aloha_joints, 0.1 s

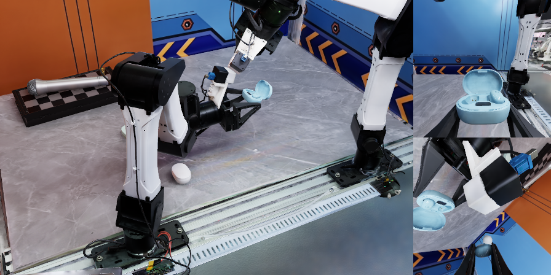R joints 64 90 106 -83 26 -75, 209 -40 301, 55 14 -82, 58 65 50, 19. L joints -45 101 26 82 47 -7, 179 -49 178, -4 -100 9, -100 4 2, 57. Camera -623 446 790, 71 -34 -61, -42 -91 0
[-0.787, 1.755, 0.445, 1.439, 0.813, -0.119, 0.62, 1.110, 1.575, 1.852, -1.440, 0.452, -1.309, 0.21]

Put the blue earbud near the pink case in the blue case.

[-0.790, 1.771, 0.522, 1.435, 0.790, -0.158, 0.51, 1.155, 1.469, 1.692, -1.409, 0.634, -1.438, 0.16]
